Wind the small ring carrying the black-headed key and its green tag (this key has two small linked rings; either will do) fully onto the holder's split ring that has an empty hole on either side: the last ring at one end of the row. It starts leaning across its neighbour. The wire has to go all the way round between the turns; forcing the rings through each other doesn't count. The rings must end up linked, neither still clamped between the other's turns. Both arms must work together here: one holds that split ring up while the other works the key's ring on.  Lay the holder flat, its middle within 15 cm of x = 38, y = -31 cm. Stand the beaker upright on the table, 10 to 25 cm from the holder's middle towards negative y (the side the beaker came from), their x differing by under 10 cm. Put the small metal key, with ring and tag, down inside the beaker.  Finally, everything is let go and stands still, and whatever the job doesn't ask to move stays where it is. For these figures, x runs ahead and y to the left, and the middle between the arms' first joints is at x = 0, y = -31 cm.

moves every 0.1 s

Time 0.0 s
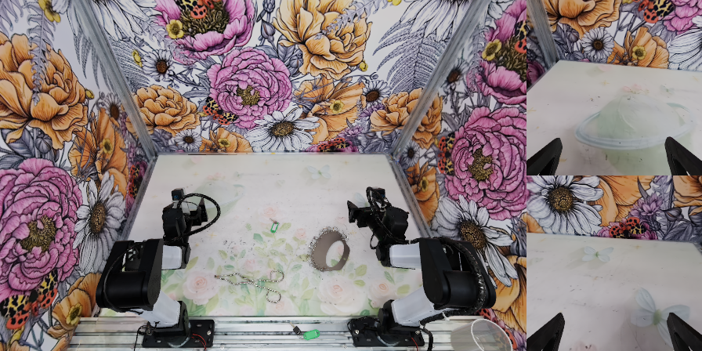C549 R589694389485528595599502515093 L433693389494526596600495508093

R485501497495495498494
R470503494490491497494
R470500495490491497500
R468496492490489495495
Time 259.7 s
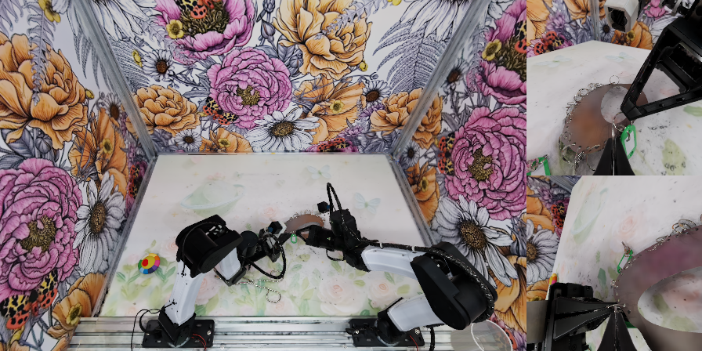C549 R529703362427551545565573521001 L524707362584518552553498415002

R511512503495509494499 L506492495502503498500
R511512503496508494499 L506492495502503498500
R511512502496508494499 L506492495502503498500
R511512503496508494499 L506492495502503498500
R511512503496508494499 L506492495502503498500
R511512502496508494499 L506492495502503498500
R512512501496507495499 L506492495502503498500
R512512500497507496499 L506492495502503498500
R513512499497506497499 L507492495502503498500
R513512497498505498499 L506492495502503498500
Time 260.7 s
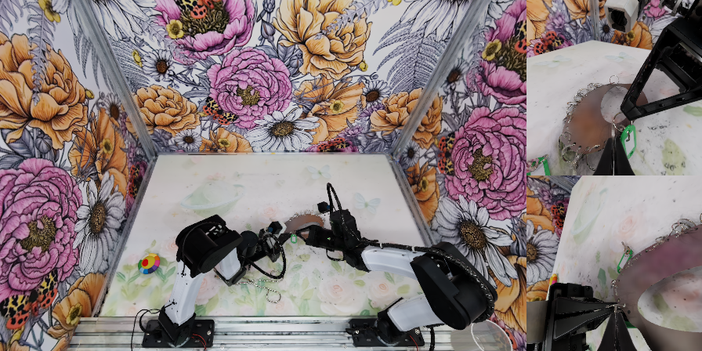C549 R530703361427551546564573521001 L524707362584518551552498415002

R514512496498504499499 L506492495502502498500
R514512496498503499499 L506492495502502498500
R513512495498502500499 L506492496502502498500
R513512495498502500499 L504492497502501498500
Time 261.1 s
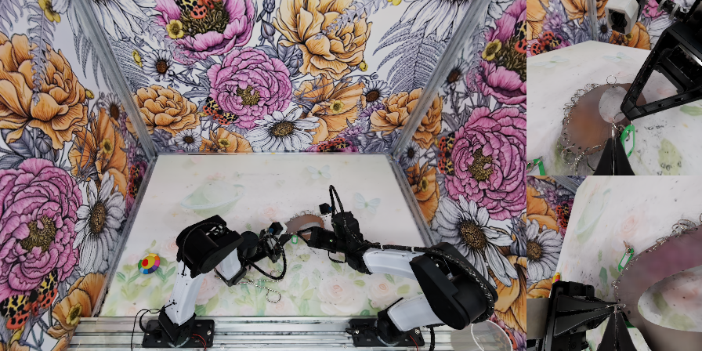C549 R530703360425548546562575523001 L524707361585518550551498414002

R512512495498502500499 L504492498502501498500
R512512495498501500499 L503493499
R511512495497501500499 L502493500
R511513494497501500499 L501494501
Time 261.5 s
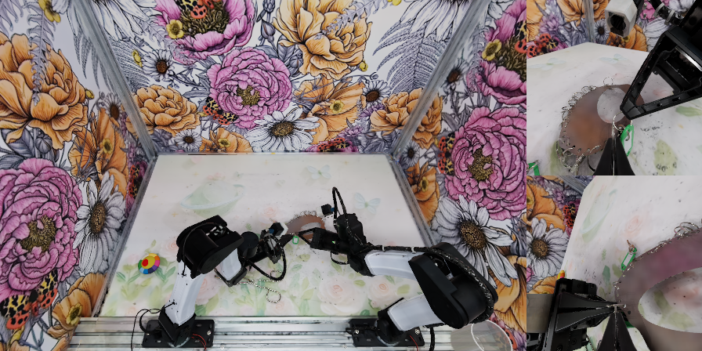C549 R531702360422544545559577527001 L525706360586517549550498413002

R510513495496502499499 L501495502
R509514495496502498499 L500495502
R509514496495503497499 L500495503
R509514496495503497499 L500496503
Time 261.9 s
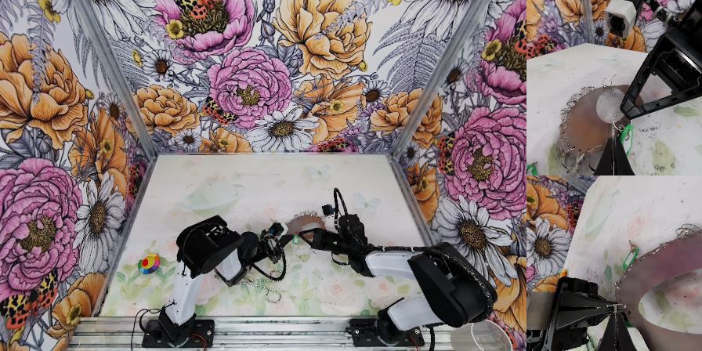C549 R532702359421542545557577528001 L525706360586517548549498413002

R509515496495503497499 L500496503
R509515496495503497499 L500496503
R509515496495503497499 L500496503
R509515496495503497499 L500496503
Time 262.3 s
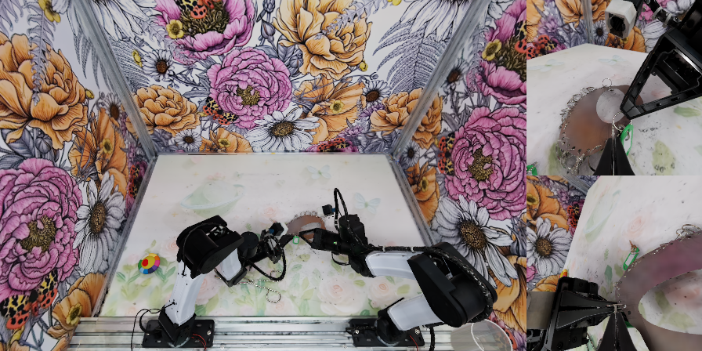C549 R532702359421542545557577529001 L525706359586516548549498413002

R509515496495503497499 L500496503
R508515496494503497499 L500497503
R508515497494504496499 L499497503
R508515497494504496499 L499497503
R509515495495503497499 L500496503
R509514494495503497499 L500497503
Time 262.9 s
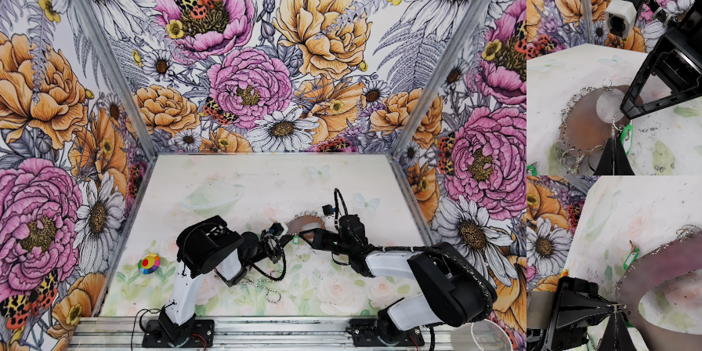C549 R532702359421542545557577529001 L525706359586516548549498413002

R509514493495503497499 L499497503
R509513492495503497499 L499497504
R510513491495502497499 L499496504
R510512490495502497499 L499497504
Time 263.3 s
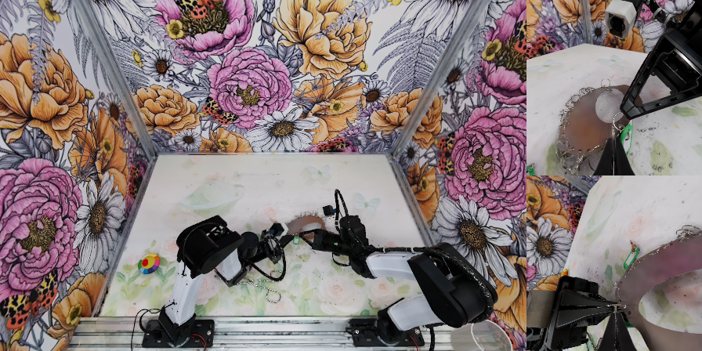C549 R532702359421541545556577529001 L526706359587516547548498412002

R510512490495502497499 L499497505501497500500
R509512490495502497499 L498497506501496500500
R509512490495501497499 L497497507501496500500
R509512489495501497499 L497498507501496500500
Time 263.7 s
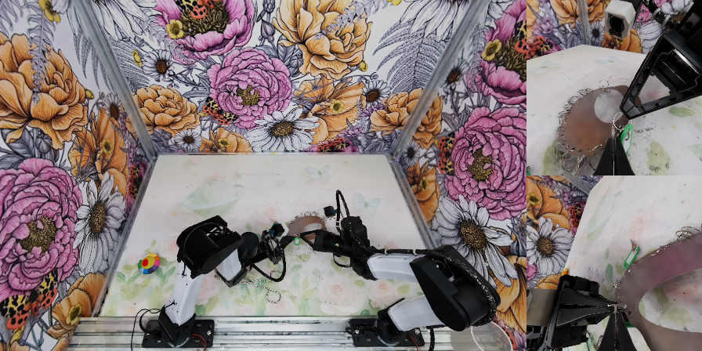C549 R533701358420541545556577530001 L526706358588516546547498412002

R508512490495501497499 L497498508501495500500
R508513490495502497499 L496498508500495500500
R507513491494502497499 L496499509500494500500
R507513491494502497499 L496499509500494501500
